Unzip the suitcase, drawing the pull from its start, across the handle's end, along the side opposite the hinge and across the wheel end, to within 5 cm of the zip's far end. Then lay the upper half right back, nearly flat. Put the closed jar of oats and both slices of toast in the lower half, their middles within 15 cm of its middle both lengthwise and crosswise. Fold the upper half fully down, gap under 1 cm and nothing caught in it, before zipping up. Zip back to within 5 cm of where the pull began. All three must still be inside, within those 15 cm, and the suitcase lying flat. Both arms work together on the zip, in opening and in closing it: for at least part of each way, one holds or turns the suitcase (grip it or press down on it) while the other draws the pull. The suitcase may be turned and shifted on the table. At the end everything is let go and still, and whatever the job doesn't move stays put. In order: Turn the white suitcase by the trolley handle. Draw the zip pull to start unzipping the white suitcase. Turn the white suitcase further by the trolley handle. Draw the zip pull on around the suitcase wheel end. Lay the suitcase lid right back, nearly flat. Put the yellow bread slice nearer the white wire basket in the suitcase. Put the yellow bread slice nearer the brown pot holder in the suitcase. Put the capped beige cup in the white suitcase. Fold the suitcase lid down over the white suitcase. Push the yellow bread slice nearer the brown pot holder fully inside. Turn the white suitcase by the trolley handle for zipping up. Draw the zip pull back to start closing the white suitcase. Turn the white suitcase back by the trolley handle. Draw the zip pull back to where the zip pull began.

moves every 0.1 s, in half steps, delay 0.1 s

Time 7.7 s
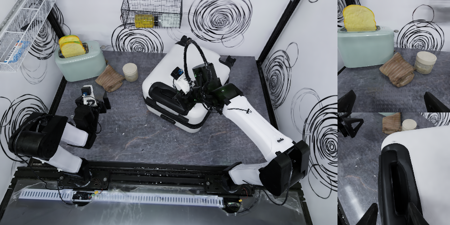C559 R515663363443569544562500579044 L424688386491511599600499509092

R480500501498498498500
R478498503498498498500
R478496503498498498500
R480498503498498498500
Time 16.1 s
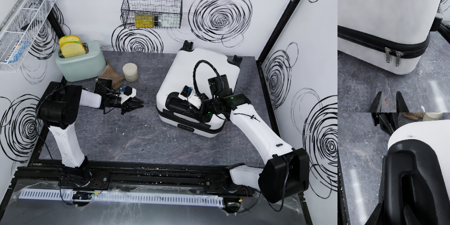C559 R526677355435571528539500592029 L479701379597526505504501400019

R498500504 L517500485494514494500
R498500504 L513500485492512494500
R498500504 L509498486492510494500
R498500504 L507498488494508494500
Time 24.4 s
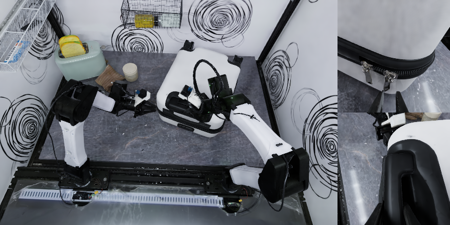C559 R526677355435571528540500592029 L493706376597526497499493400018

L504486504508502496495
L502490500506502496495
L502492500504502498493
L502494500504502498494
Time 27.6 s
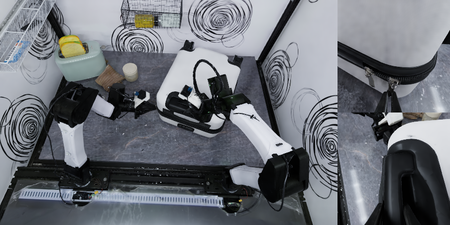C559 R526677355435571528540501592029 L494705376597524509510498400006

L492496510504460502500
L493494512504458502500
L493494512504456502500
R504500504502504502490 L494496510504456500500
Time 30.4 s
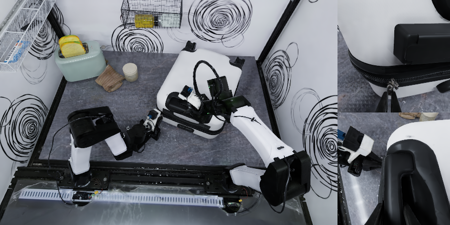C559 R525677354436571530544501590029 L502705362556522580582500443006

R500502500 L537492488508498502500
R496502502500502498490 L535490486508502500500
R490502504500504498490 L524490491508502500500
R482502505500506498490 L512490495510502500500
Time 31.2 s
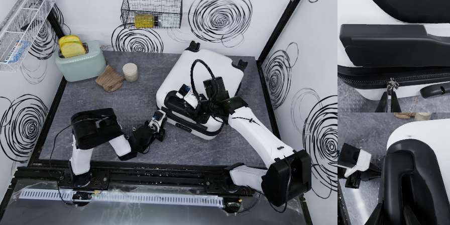C559 R523677356439571534550501586029 L506705361557522579581499442006

R461502518502510500490 L475490513510502502500
R457502520502510500490 L471490515510502502500
R453502524502512498490 L469490518510504502500
R449502526502514498490 L469492518508508502500
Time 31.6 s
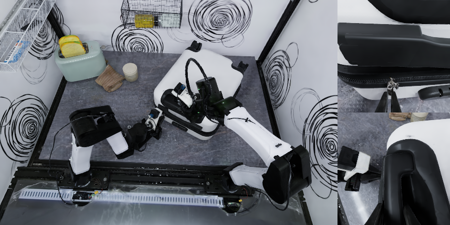C559 R518677357441571539556501583029 L502705364559522578580498440006

R447502529502514498490 L465492520508510504500
R445502529502514498490 L461492522508510504500
R447502529502512498490 L461494524508512504500
R449504528504512498490 L463494524508512504500
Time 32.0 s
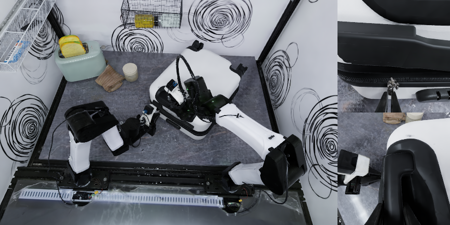C559 R511677361445572543564502577029 L497705368563522575577497436006

R451504528504512498490 L465496522508512504500
R453504528504512498490 L467496522508512506500
R453504530504510498490 L467496522508514506500
R453504532504510498490 L467498524508514506500
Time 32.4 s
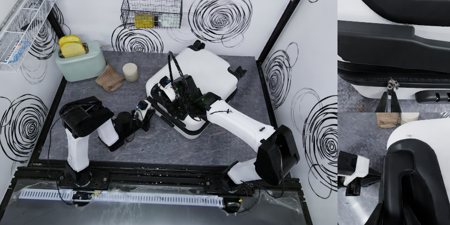C559 R505677364450572548570502571029 L491705373568522570573496431006

R454504534504510498490 L467498526508514504500
R454506536504512498490 L469498527508512504500
R456504538504512496490 L471498529508514504500
R458506538504512496490 L471498531508514504500
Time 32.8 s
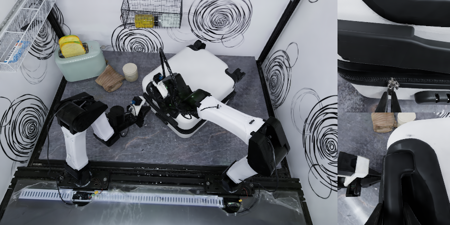C559 R498677368453572551576503565029 L486705377572522566568495427006

R462506538504510496490 L475500531508516504500
R466506538504510496490 L477500529508518504500
R464506540504510496490 L478500533508518504500
R462506542504510496490 L476500535508520504500
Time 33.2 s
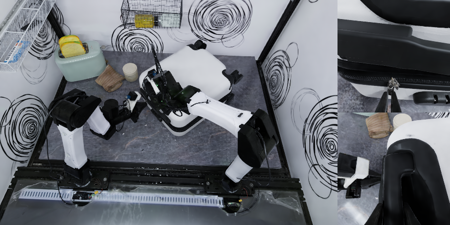C559 R493677373458572555581503559029 L481705383576522561563494423006

R462508542504510494490 L476502535508522502500
R462508542504508494490 L478502535508522502500
R464508542504508494490 L476502539510522502500
R468510540504506494490 L476502539508520502500
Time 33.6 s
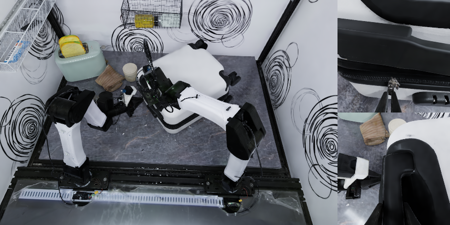C559 R487677379463572559586503551029 L477705390581522554557494418006

R475510529504500494490 L483502529508516502500
R479510523504498494490 L485502527510510504500
R481510519502496494490 L485500527510504504500
R479510521502496494490 L483498531512502503500
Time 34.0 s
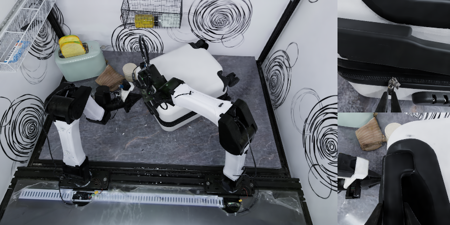C559 R484677383466572561588503547029 L474705394585521549551493415006

R479510519502494494490 L481498531512500503500
R481510515502494494490 L481498531512498503500
R481510515502492494490 L481498531512496503500
R481510513502492494490 L482498533512494503500
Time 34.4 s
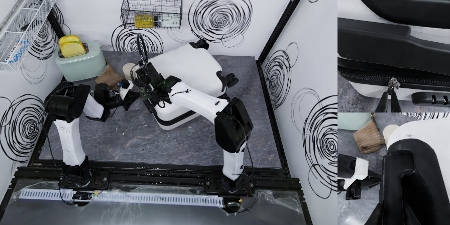C559 R483677385467572562590503544029 L473705396585521548550493414006

R481510513502492494490 L480496535514494503500
R482510511502490494490 L480496533514494503500
R484510509502490494490 L481496529512494503500
R484510507502488494490 L483496527512494503500
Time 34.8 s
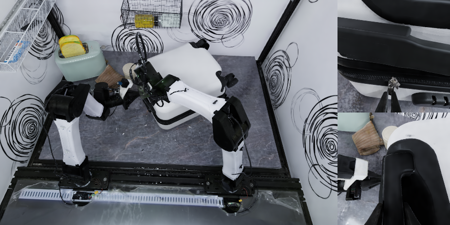C559 R482677386468572562590503542029 L473705398585521548550493414006

R484510505502488494490 L483496527512494503500
R486510505502488494490 L483496525512494503500
R486510505502488494490 L483496525512494503500
R486510503502488494490 L483496523512492503500
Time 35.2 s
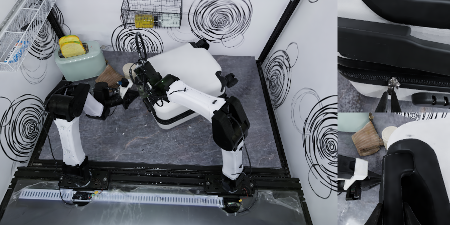C559 R482677387469572562591503542029 L473705398586520547549493413006

R488510501502488494490 L485496521512492503500
R490510498502486494490 L487496517510492504500
R490510496502486494490 L489496515508492504500
R490510496502486494490 L489496515504492502500
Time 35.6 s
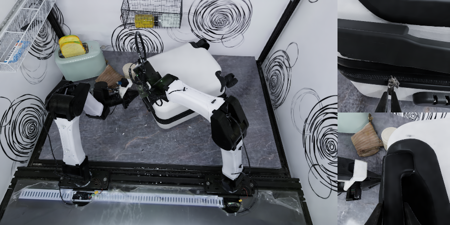C559 R482677387469571563591503541029 L472705399586519548549496413006

R490510496502486494490 L491496512504492502500
R490510496502486494490 L492496510502494500500
R492510496502486492490 L492496508
R492510496502486492490 L494496508
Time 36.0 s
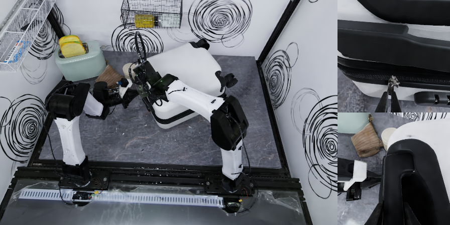C559 R481677388469571563591503541029 L472705400585519549550498413006

R492510494500486492490 L496498506
R492510494500486492490 L498498504
R494510494500486492490
R494510492500486492490
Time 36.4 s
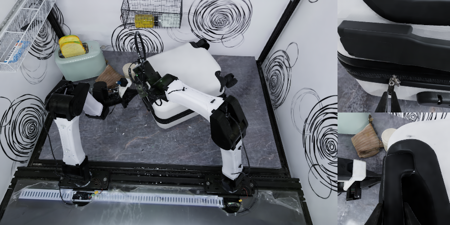C559 R481677388469571563591503541029 L471705401584519551552499415006

R496510492500486492490 L504498498
R494510490500486492490 L517514485492506502506
R494510490500486492490 L524540467480510503500
R494510490500486492490 L524544465478510505506
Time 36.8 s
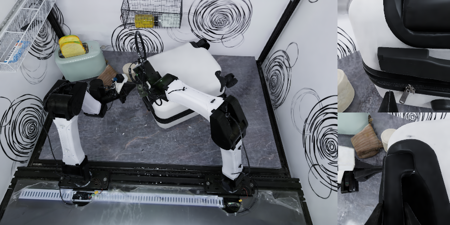C559 R481677388469571564591503541029 L467699406582512556556506417000

R500500500500500500490 L500500500500500500500
L500500500500500500500
L498496504
hold
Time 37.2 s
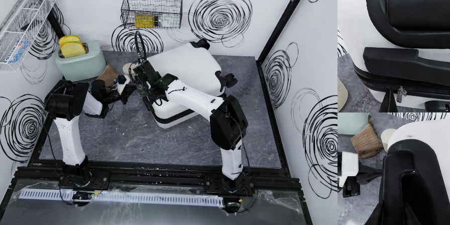C559 R481677388469571564591503541029 L470699404583513555554506416000

L498502502
L498502500
L500502500498500500500
hold
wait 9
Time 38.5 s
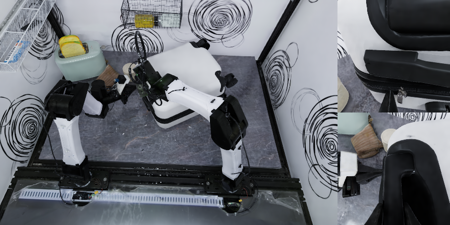C559 R481677388469571564591503541029 L470699404583512555554506416000

hold
hold
hold
hold
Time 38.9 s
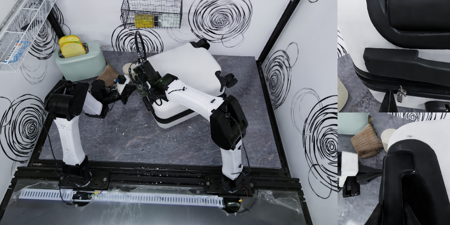C559 R481677388469571564591503541029 L470699404583513555554505416000

L492500494502500500523
L483504489502502500523
L483510485500510496514
L489516477498518494500
L493518476498520494500
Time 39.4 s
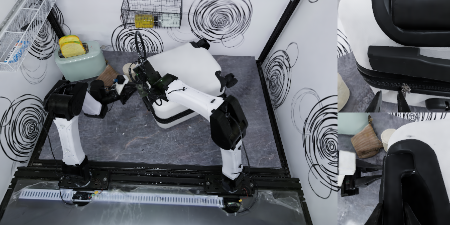C559 R481677388469571564591503541029 L468699404583512554554505416022

L495528478494522492500
L499536480492524492500
L499538482492524492500
L499534484494522492500
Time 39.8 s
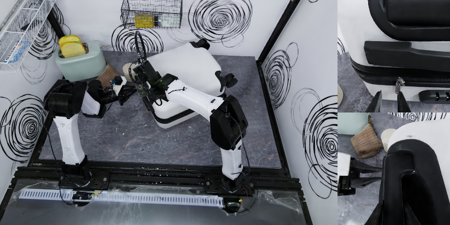C559 R481677388469571564591503541029 L467700402588510546546502411022

L499526486496518494500
L499522488498512496500
L498518490498508498500
L496518492
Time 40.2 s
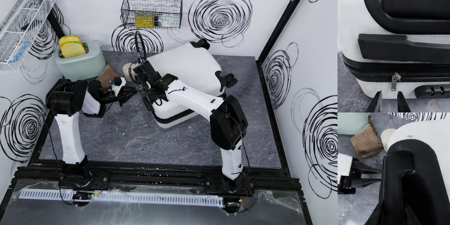C559 R481677388469571564591503541029 L468701401591508540540500408022

L496520494
L496520496
L496518496
L498512498
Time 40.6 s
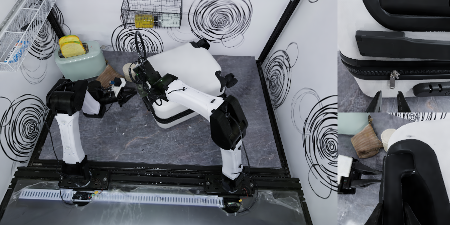C559 R481677388469571564591503541029 L468703400592508539539499408022

L498504498
hold
hold
hold
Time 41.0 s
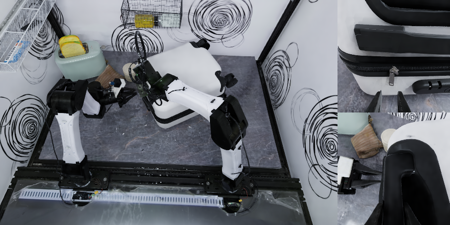C559 R481677388469571564591503541029 L467704400592508538538498408022

hold
L510502504
L518502505
L520500507
L522500507
L524500509
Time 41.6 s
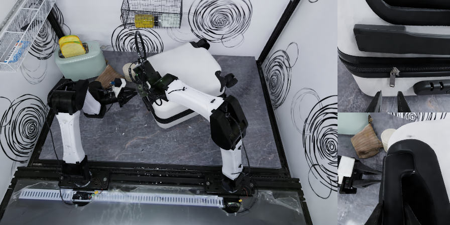C559 R481677388469571564591503541029 L468704400592508537538499407022

L522502509
L521502511
L521502511
L520502509
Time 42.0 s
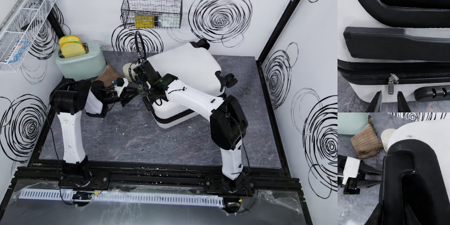C559 R481677388469571564591503541029 L471704401593508537537499407022

L516502507
L510502506
L506502506498496500495
L506502506498496500495
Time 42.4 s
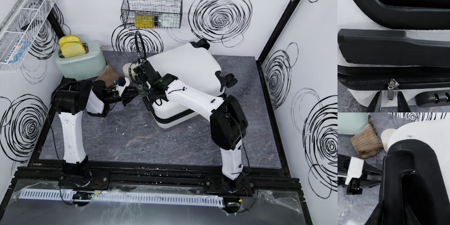C559 R481677388469571564591503541029 L472703402593508537537500407021

L506502504498496500492
L506500504498496500492
L506500504498498500493
L504500502500498500495
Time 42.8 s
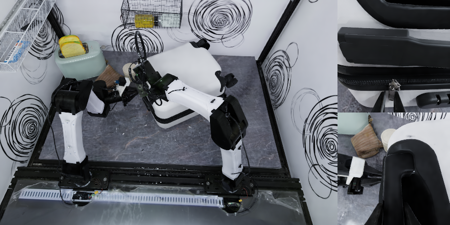C559 R481677388469571564591503541029 L473704402592508538538499408011

L502500502500500500495
L500500500500500500495
L498500502500500500495
L498500502500500500495
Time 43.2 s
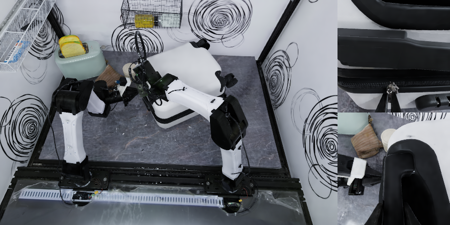C559 R481677388469571564591503541029 L473704402592508538538499407005

L498500500500500500495
L498500502500500500506
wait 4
L500498494
L499494488
L499492482
L499488476
R500500500500500498490 L499484470500498500500
L498480464500498500500
L502478456502498500500
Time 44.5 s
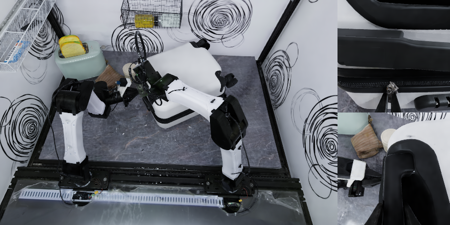C559 R481677388469571564591503541029 L474704401591508540540500408005

R502500500500500496490 L504476450
L507482444502502500500
R504500502500500494490 L511488439498504500500
R504500502502500494490 L517490429496506502500
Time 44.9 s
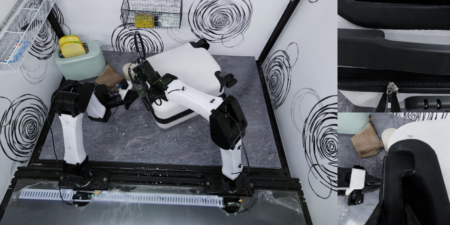C559 R481677388469571563591503541029 L475704397589510544545500411006

R504500502502500492490 L520494421494510504500
R506500502502500494490 L522482419498510504500
R506500504502502494490 L526472419504512502500
R508500510504502496490 L534478408500512502500
